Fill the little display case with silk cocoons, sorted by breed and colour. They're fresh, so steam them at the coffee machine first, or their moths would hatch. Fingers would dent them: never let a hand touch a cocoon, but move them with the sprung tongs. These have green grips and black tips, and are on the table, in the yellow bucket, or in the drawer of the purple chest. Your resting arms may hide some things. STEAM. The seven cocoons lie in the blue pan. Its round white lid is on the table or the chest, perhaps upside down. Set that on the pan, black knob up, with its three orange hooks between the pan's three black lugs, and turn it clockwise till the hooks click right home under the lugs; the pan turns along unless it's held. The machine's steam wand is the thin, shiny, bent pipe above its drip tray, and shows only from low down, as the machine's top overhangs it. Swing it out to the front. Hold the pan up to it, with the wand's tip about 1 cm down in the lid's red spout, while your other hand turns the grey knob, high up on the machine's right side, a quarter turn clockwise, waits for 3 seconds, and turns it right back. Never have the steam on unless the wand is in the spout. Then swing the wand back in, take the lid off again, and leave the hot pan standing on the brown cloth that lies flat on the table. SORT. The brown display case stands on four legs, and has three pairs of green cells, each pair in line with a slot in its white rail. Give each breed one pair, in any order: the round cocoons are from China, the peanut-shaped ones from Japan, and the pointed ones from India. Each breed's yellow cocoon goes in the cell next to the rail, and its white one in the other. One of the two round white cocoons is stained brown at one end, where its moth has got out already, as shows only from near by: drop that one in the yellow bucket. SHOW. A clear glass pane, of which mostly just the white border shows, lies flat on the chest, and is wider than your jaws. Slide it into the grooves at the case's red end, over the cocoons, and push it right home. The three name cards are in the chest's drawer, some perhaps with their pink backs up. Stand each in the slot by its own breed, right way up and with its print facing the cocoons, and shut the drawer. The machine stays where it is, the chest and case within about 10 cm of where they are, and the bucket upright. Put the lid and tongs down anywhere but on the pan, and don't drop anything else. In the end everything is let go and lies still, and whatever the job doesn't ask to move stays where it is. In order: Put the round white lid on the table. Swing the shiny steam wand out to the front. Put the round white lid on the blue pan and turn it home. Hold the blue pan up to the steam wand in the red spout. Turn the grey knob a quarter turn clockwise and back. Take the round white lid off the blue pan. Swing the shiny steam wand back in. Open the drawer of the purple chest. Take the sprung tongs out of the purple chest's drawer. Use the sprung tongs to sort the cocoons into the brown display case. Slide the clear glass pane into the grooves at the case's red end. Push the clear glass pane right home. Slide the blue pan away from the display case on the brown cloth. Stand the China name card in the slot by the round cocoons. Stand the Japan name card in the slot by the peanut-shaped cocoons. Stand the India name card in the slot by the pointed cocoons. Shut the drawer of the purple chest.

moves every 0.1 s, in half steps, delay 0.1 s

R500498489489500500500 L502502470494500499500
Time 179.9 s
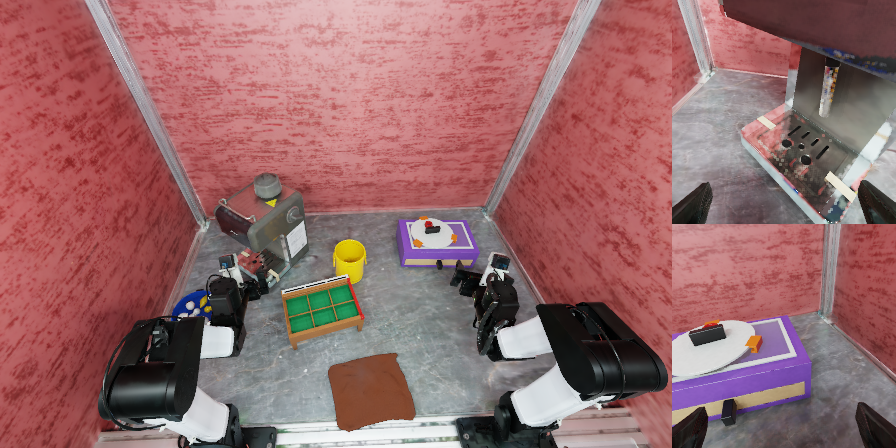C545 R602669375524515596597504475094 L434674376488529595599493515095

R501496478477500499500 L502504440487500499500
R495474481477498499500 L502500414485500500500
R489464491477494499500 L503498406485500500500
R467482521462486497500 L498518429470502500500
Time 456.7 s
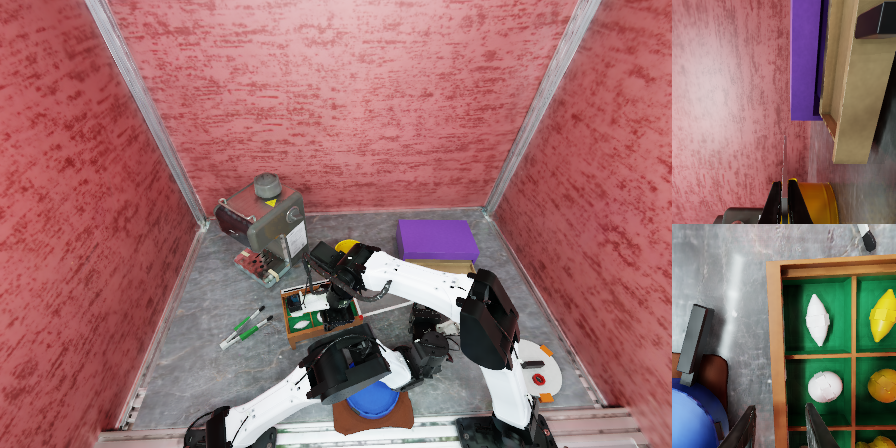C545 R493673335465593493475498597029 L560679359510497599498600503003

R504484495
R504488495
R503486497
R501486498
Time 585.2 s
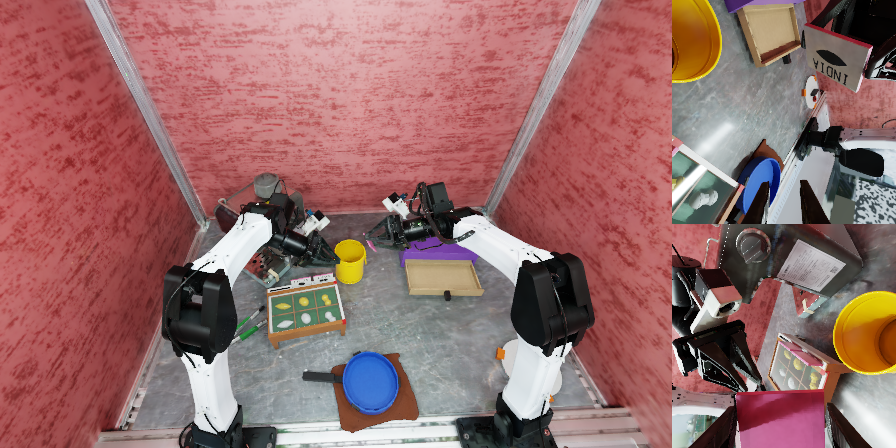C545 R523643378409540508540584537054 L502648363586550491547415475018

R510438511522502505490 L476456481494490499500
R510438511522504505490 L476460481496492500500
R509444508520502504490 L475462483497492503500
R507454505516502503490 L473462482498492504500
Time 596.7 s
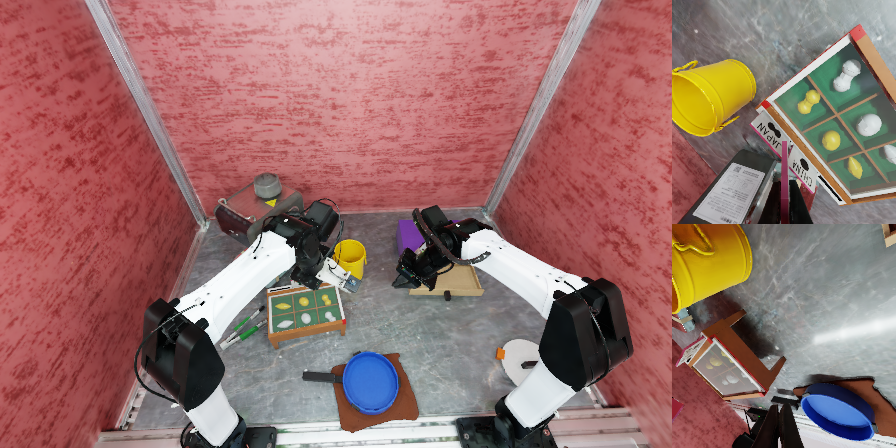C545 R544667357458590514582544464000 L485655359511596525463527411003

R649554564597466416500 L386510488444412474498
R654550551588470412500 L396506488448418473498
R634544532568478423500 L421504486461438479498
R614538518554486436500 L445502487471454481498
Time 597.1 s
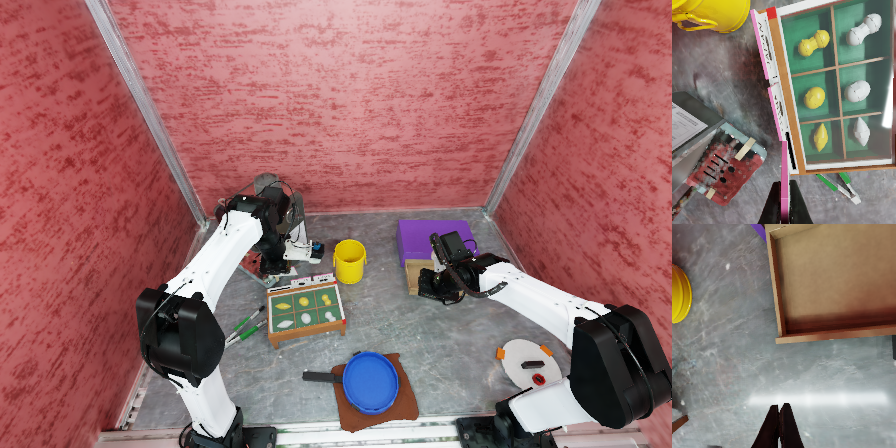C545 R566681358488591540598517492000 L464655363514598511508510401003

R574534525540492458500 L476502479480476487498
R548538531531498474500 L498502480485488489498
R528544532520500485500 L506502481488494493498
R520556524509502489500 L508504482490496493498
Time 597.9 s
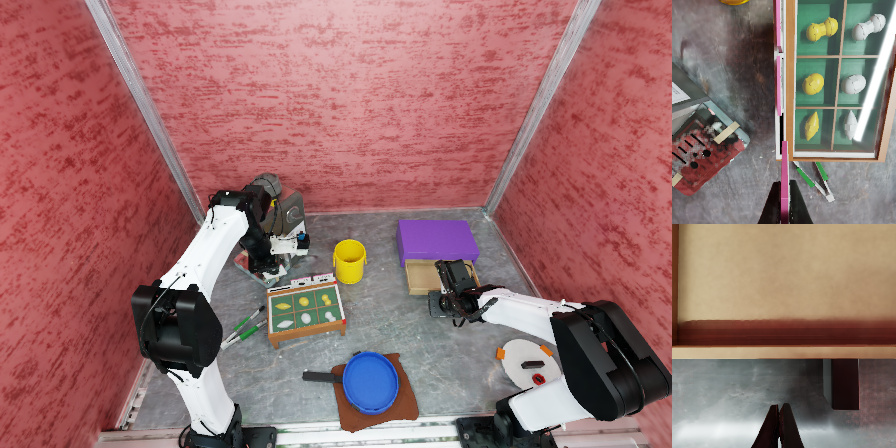C545 R575695359501588547600500498000 L462655361518598505518502402003

R510494513511504496500 L500502496
R509496510511504496500 L499502497
R508496506508504497500
R506498502505502498500
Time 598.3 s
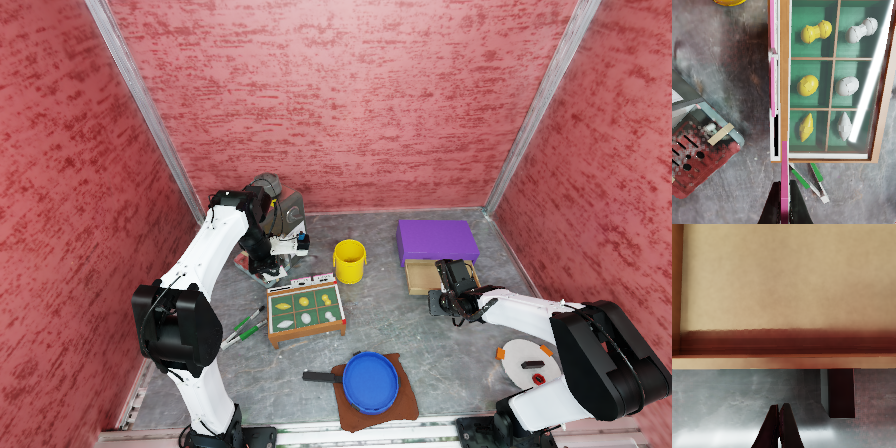C545 R576695360503587550600499497000 L462655361519598504519500402003

R503496503
R501494503
R499494502
hold
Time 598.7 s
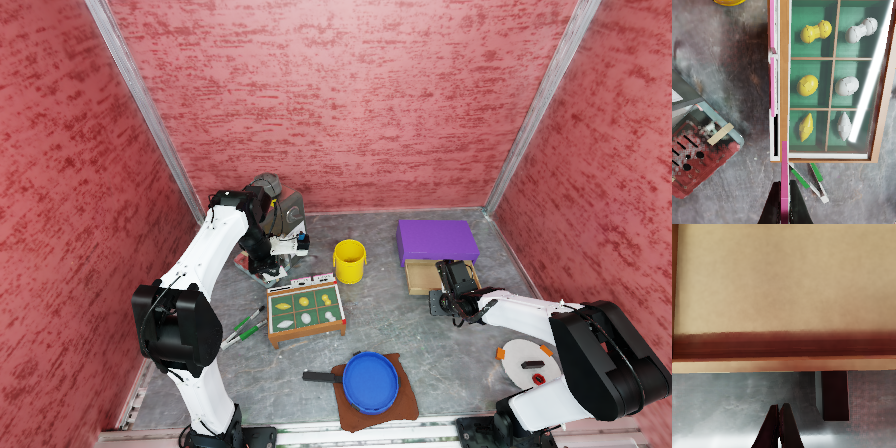C545 R576695360503586551600498497000 L462655361519598504519500402003

hold
hold
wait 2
R501500524 L498516510503500499498
R499500552498498499500 L498530519
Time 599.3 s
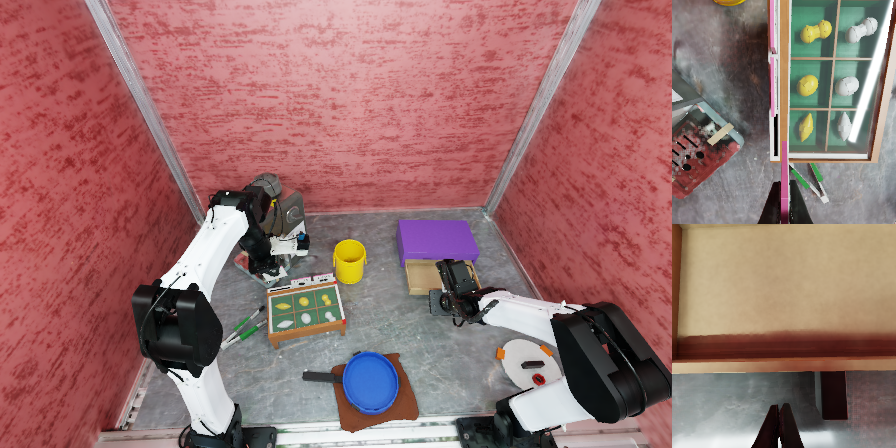C545 R577695361503586551600498497000 L462656361519598504519500402003

R498500580 L499542523
R497500594 L502546525
R496502566 L502532520
R496502566 L502530520505504498498
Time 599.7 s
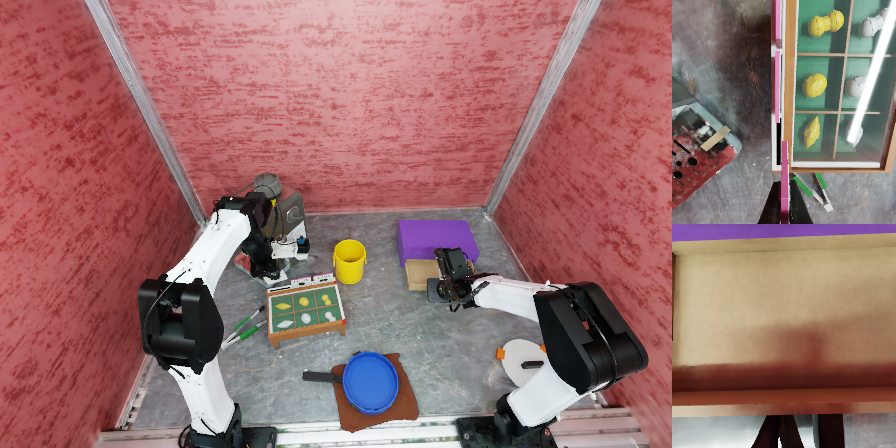C545 R577695371505586551600497496000 L461662362519598502520499402003

R497504573 L502532520505502498498
R497504564 L502526516
R496502570 L504528506501504498498
R497502573 L504526500501504498498
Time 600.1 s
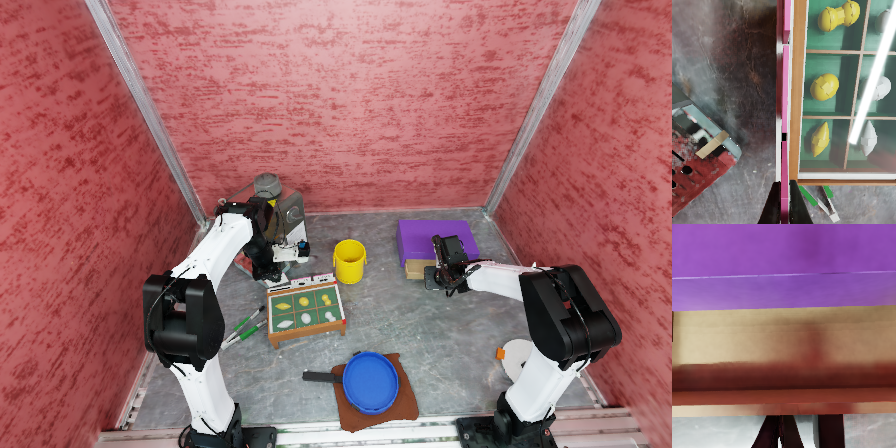C545 R578695381504586551600497497000 L461667364519598502520498402003

R497502577 L503520499
R496502566 L504510502
R495502548 L504500506
R495502541 L503500503
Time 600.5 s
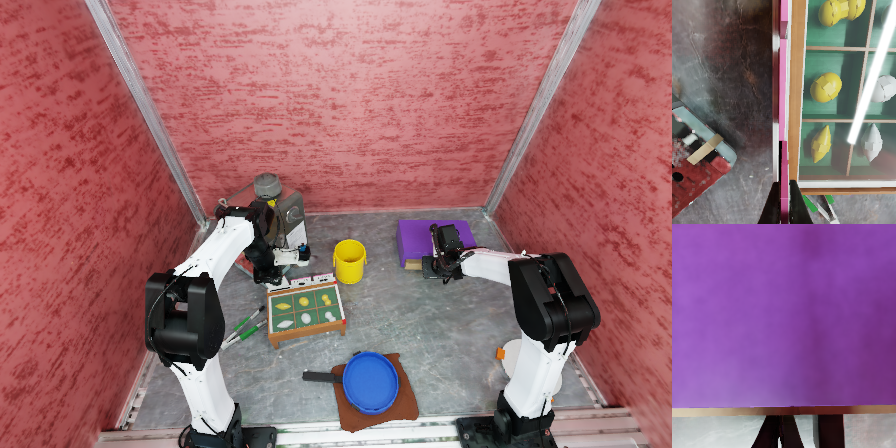C545 R578695391505586551600497497000 L461670363519598501520497402003

R496500544501500503500 L503500503
R496500546 L503498503
R495500537
R495500526
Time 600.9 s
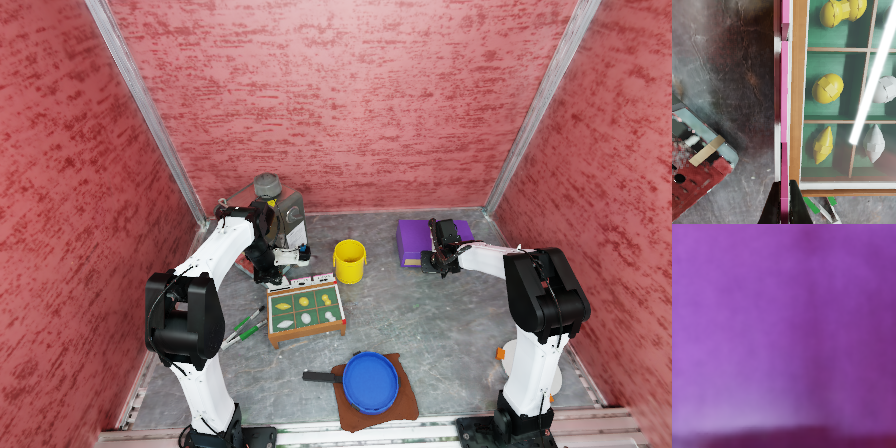C545 R578695395505587549600496496000 L461670363519598502519498402003

R494494499
R493490475505500504500
R495476450501500503500
R494460432499500502500
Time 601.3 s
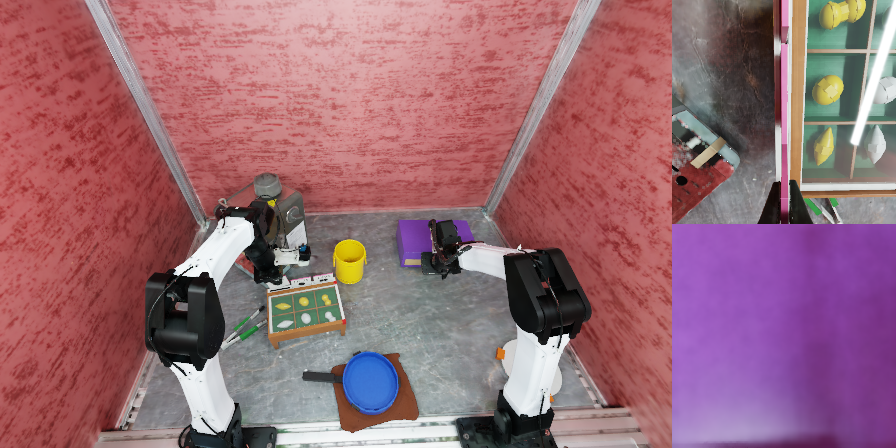C545 R579695390505587548600496496000 L461670363520598502518498402003

R495456446499502502500
R493454449
R492460453491502501500
R493466451489500500500
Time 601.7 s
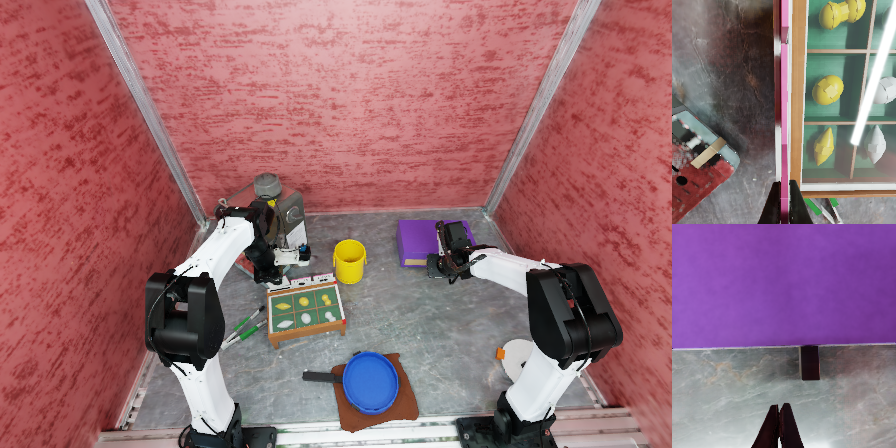C545 R579685384504586551600497496000 L461670363520598502518498402003

R493468456489500500500
R495478467492500499500
R492482477496500500500
R491482485
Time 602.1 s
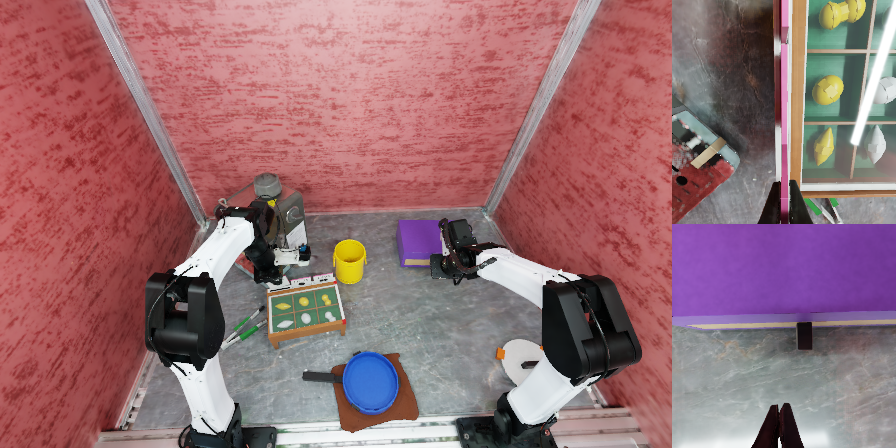C545 R579681380504587549600497496000 L461670363520598502518498402003

R491478490501500503500
R490476493
R489474495
R489476495502500501500
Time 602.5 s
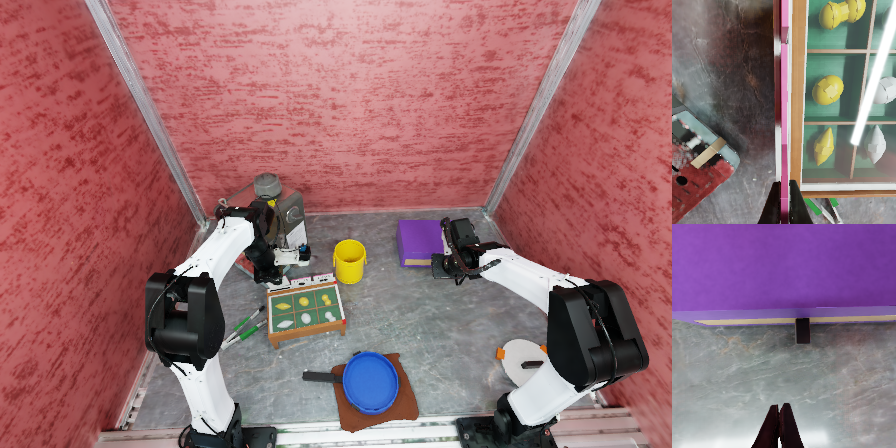C545 R579678378504587550600497496000 L461670363520598502518498402003

R488474497
R487474501504500502500
R488478503
R489482504
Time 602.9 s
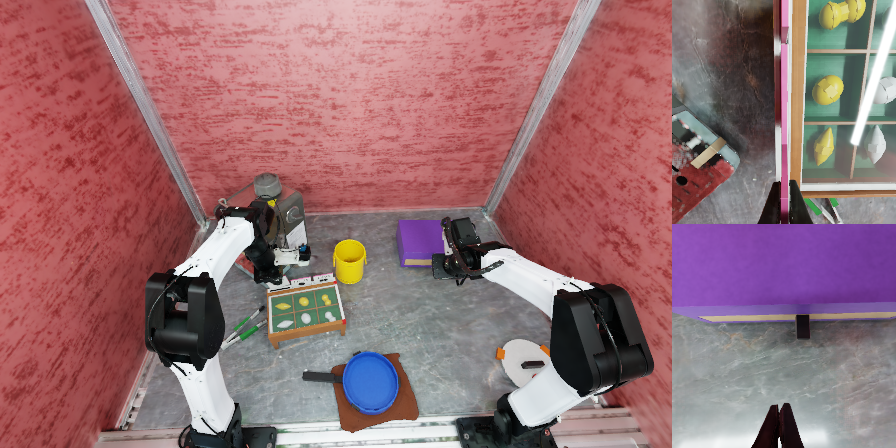C545 R579677377504587550600497497000 L461670363520598502518498402003

R491484505
R491484505
R491486505
R494492504
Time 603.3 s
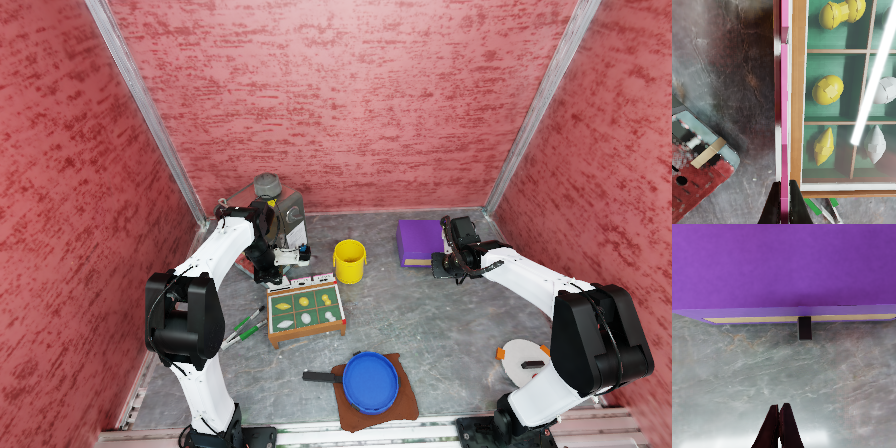C545 R578675378504586550600497497000 L461670363520598502518498402003

hold
hold
hold
hold
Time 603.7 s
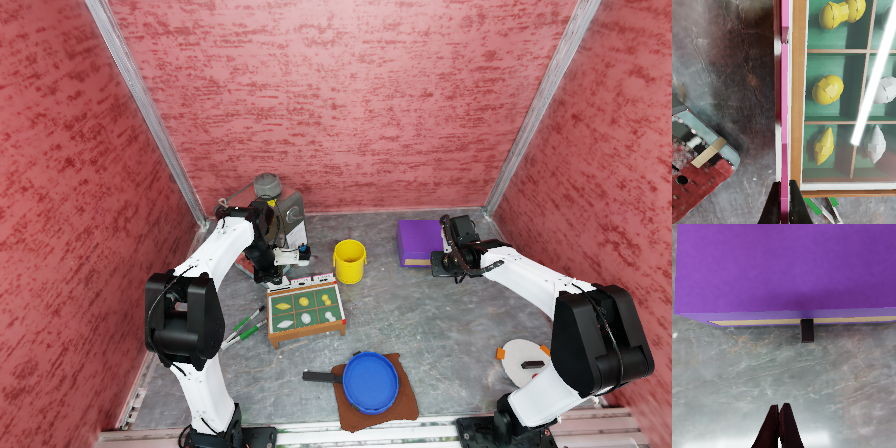C545 R577675378504586551600498496000 L461670363520598502518499402003

hold
L501506498
L500510496
L500510496
L500508496
L501506498
L501506498
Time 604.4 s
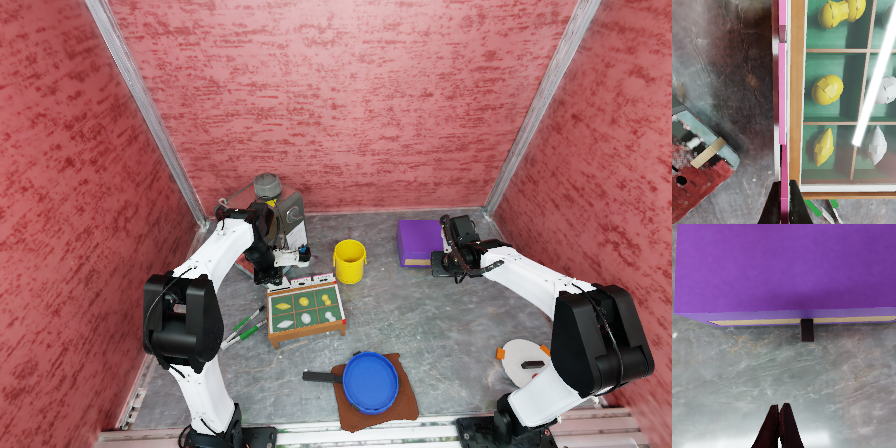C545 R577675378504586551600498496000 L461670363520598503518500402003

L501506498
L501506498
L501506498
L501506498
L501506498
L501504498
L500504500
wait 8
L499508502
L500514504502500501498
L501518503
L502522501499500502498
L502516501
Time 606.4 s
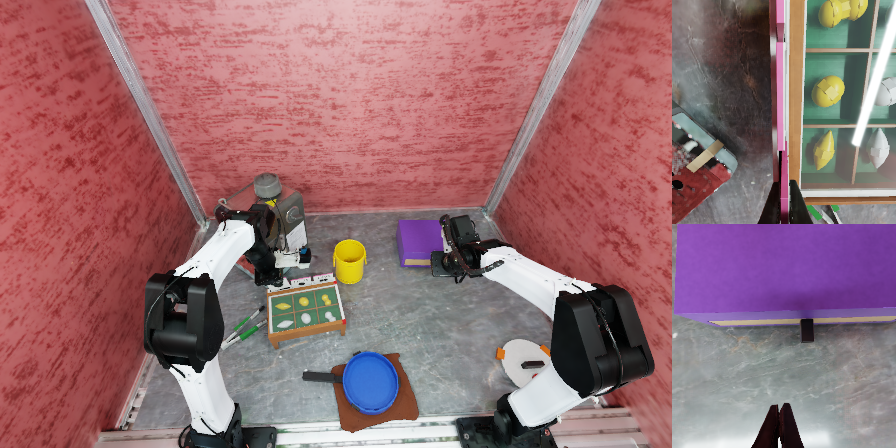C545 R577675378504586551600498496000 L461672363520598503518499402003

L500512500
L494512499
L488512497
L484512497
L477512497
L477512497
L480512496
L476518496499498508498
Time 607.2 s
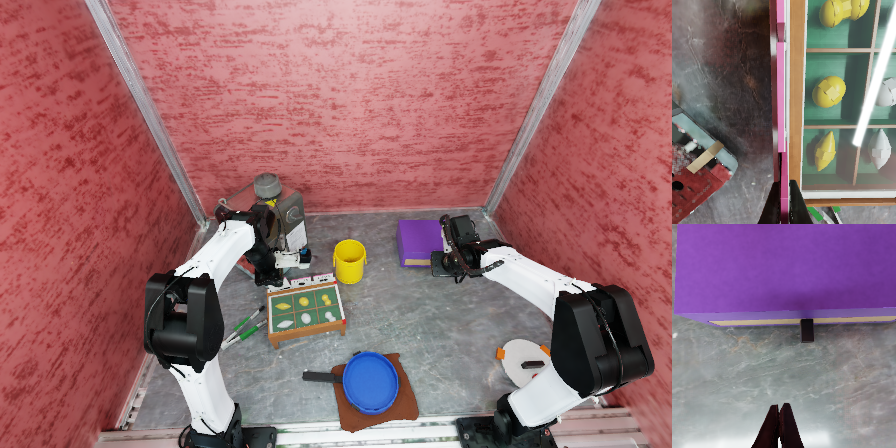C545 R577675378504586551600498496000 L461672363520598503518499402003

L473522497498496514498
L474524495495496522498
L476526494495496526498
L478528495493496532498
L480528496492498534498
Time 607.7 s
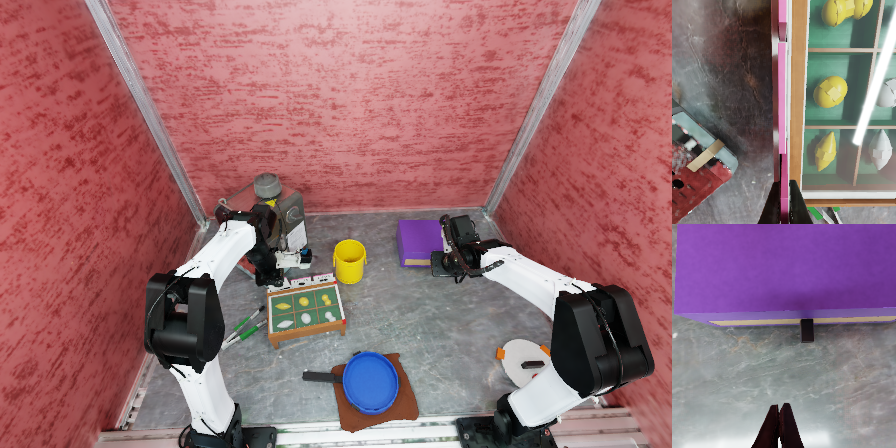C545 R577675378504586551600498496000 L462672363516599503519500402003

L484528497491498531498
L488530497493500527498
L488528497492500523498
L486526498493500517498
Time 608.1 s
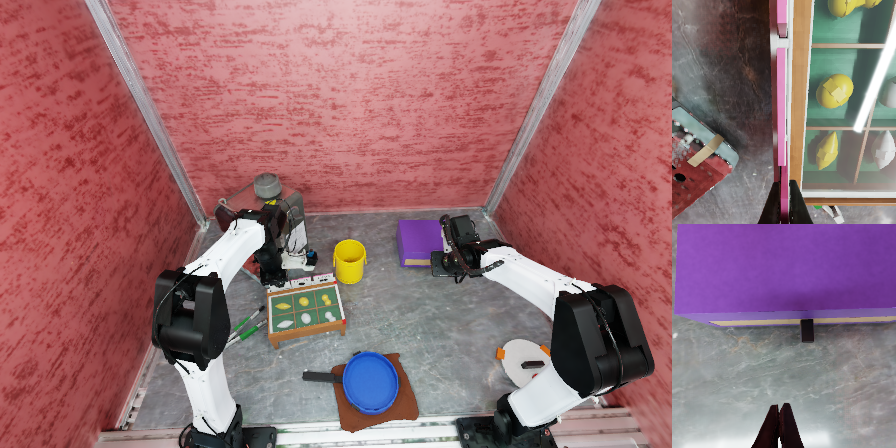C545 R577675378504586551600498496000 L462673363506600502518501402003

L486526498494500513498
L486526498495500511498
L486526498495500511498
L486526498495500511498
L486526498495500511498
L486526498495500511498
L486526498495500511498
L486526498495500511498
L486524498495500511498
L486524498495500511498
L486526498495500511498
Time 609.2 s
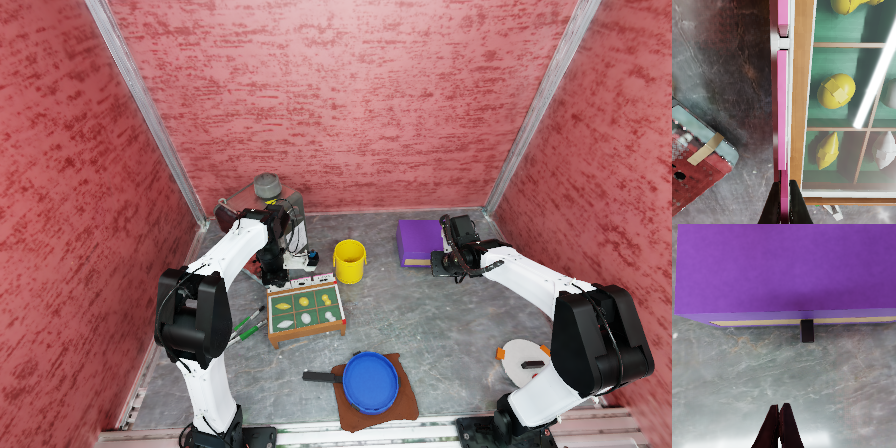C545 R577675378504586551600498496000 L462673363505600501519500402003

L486524498495500511498
L489518495493502506498
L492510492493502501498
L495502496494504498498
L499496497496504494498
L500492500499504487498
L501490503502504479498
L497490501504504480498
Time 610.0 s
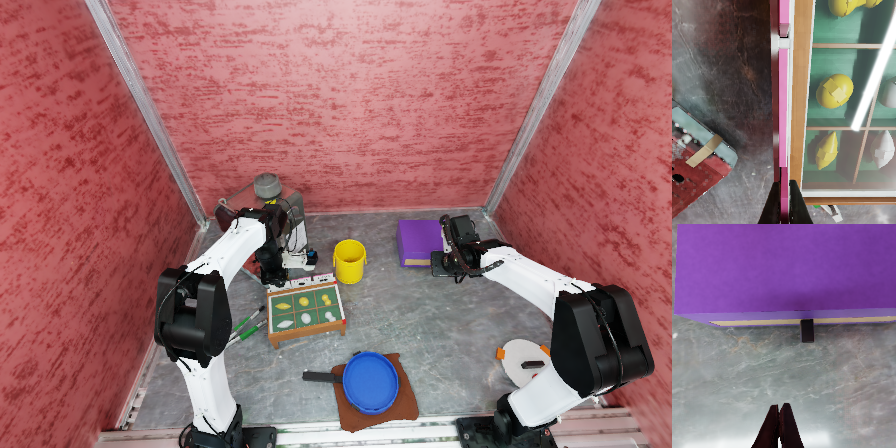C545 R577675378504586551600498496000 L462673363510599500519498402003

L494490499506502481498
L494492499506502487498
L494492499506502492498
L494492499502502494498
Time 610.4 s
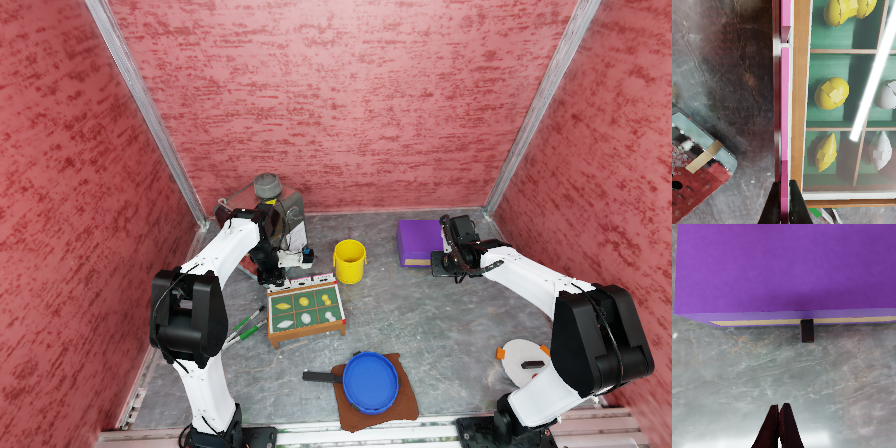C545 R577675378504586551600498496000 L462672363516599501518498402003

L492492499
L492492499
L490492498
L490492498
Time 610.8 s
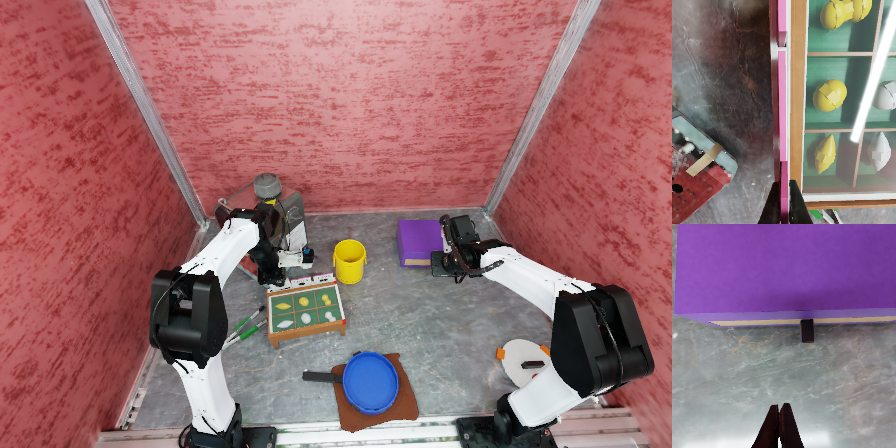C545 R577675378504586551600498496000 L462672363518598501517498402003

L490494498
L500498496
L504498495
L504498495
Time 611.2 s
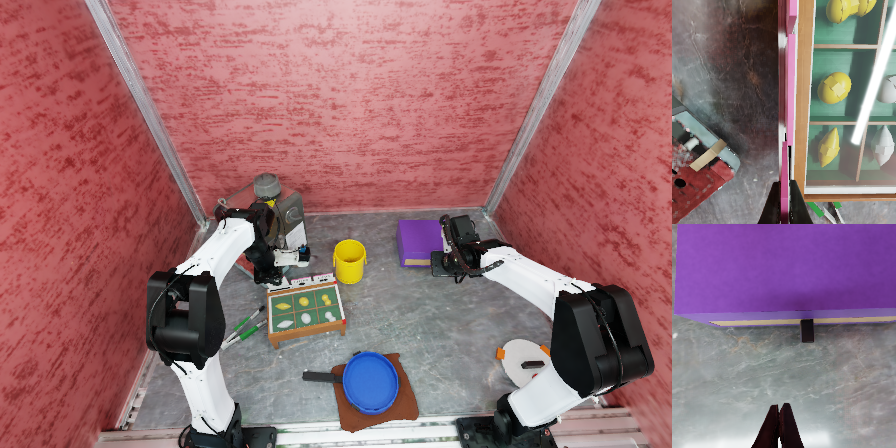C545 R577675378504586551600498496000 L461672364519598502519499402003

L504498495
L504498495
L504500495
L503500497
L503500497
L504498500
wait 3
L501502503502498501498
L504506506
L503512503
L504516502
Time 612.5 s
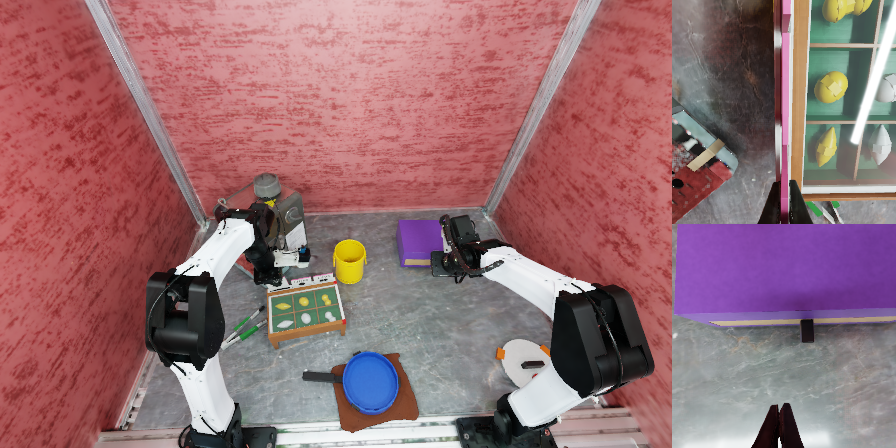C545 R577675378504586551600498496000 L461672363519598502519498402003

L501516503
L501514503
L495512502
L487512499499500502498
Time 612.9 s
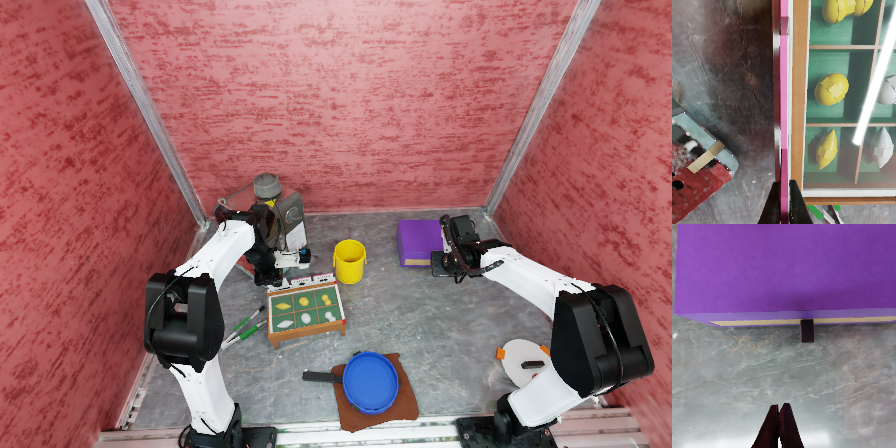C545 R577675378504586551600498496000 L461672363519598503518500402003

L483512499
L482512497
L481512498
L481512498
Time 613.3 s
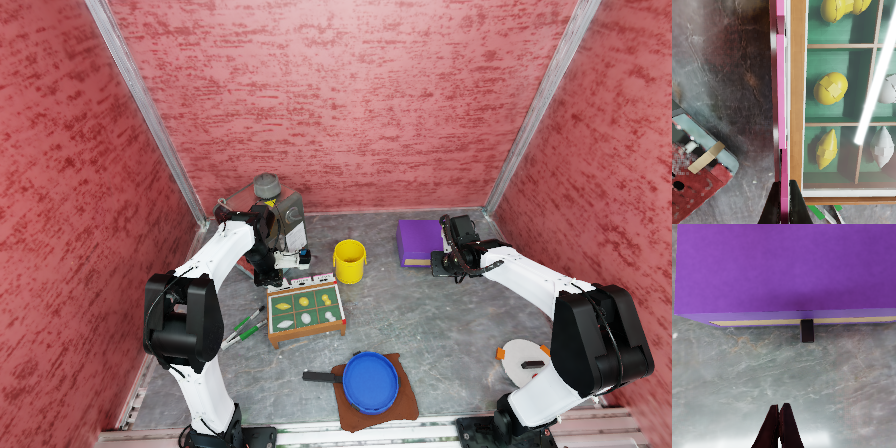C545 R577675378504586551600498496000 L461672363519598503517500401003

L481516498497496507498
L478520499494494515498
L480522500494494519498
L484524497492494523498
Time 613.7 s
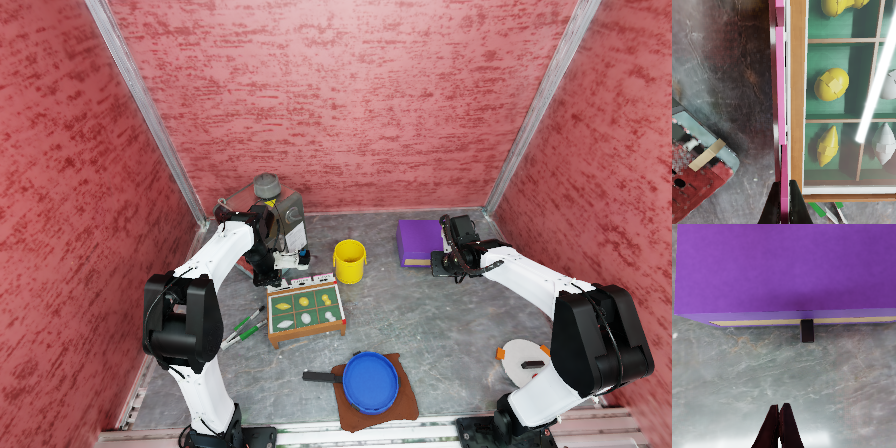C545 R577675378504586551600498496000 L460672363517598504517501401003

L486526498491494527498
L485526500489492530498
L488526502488494528498
L493528501490496524498
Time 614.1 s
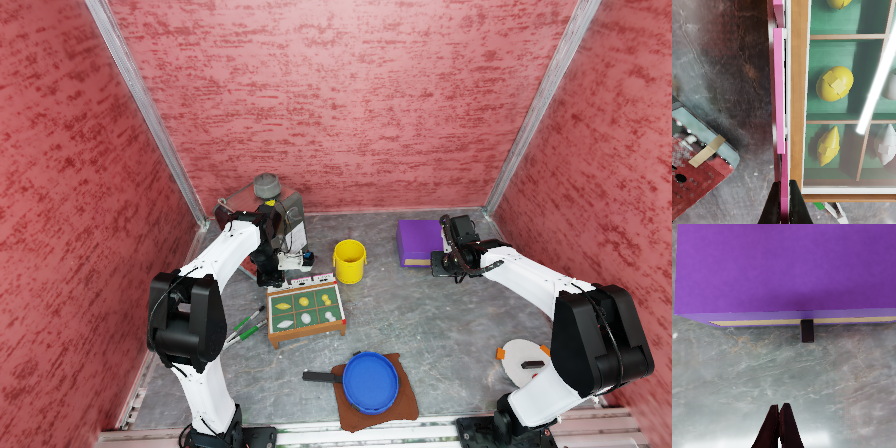C545 R577675378504586551600498496000 L461673363509600503517501401003

L493526501490496518498
L491524501493496512498
L490524502492496509498
L491522501492496508498
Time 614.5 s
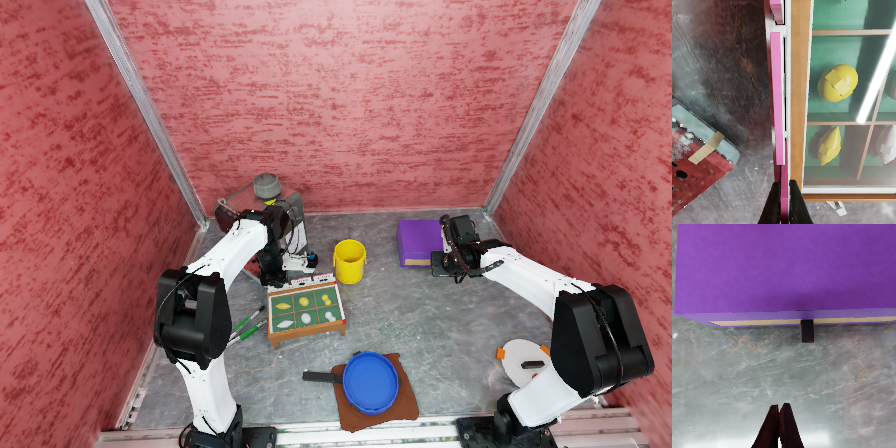C545 R577675378504586551600498496000 L461673363503600502517501401003

L491522501492496508498
L491522501493496506498
L491522501493496506498
L493522501494498504498
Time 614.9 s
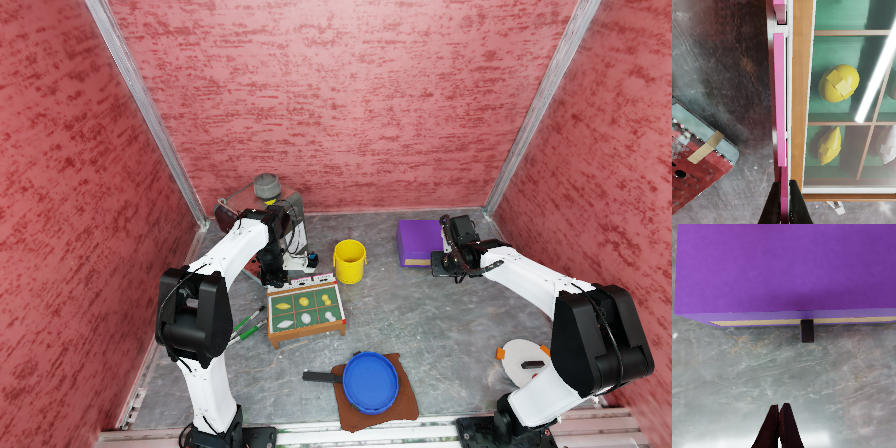C545 R577675378504586551600498496000 L461674363502600501518501402003

L494522499494498504498
L494522499496498505498
L494522499496498505498
L494522499496498505498
